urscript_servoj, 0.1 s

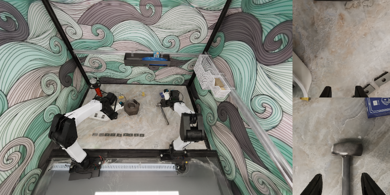R joints -7 88 52 -13 -16 -7, 400 -302 123, 65 20 -73, 16 -98 -13, 45. L joints -29 101 76 -56 5 22, 302 120 109, 9 -15 -98, -78 -62 2, 30. Camera -146 -61 882, 62 -10 -77, -12 -99 3
servoj([-0.1203, 1.5440, 0.9078, -0.2272, -0.2782, -0.1166]) # right
rq_move(134) # right
servoj([-0.5139, 1.7571, 1.3278, -0.9859, 0.0862, 0.3768]) # left
rq_move(172) # left

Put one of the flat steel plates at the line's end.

rq_move(132) # right
servoj([-0.4016, 1.7849, 1.3517, -1.0148, 0.0646, 0.3430]) # left
rq_move(175) # left
